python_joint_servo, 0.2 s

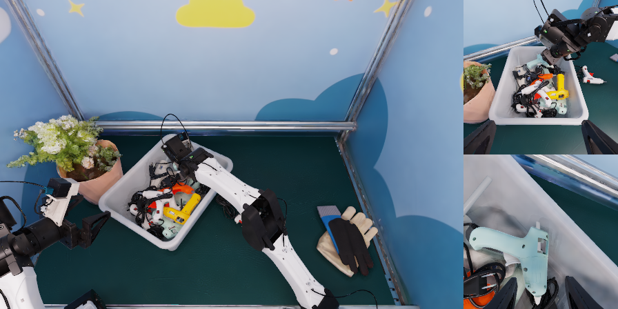R joints 47 143 139 -54 30 17, 475 63 135, 68 -3 -73, 24 -94 26, 52. L joints 38 43 67 -75 57 46, 188 275 324, 79 -45 -43, -50 -87 1, 91. Camera -136 -52 895, 65 -1 -76, 0 -100 1
right.servo_j([0.816, 2.494, 2.429, -0.941, 0.530, 0.296])
right.gripper.move(0.052)
left.servo_j([0.658, 0.756, 1.167, -1.301, 0.989, 0.799])
left.gripper.move(0.091)

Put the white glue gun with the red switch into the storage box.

right.servo_j([0.796, 2.282, 2.266, -1.048, 0.428, 0.184])
left.gripper.move(0.092)
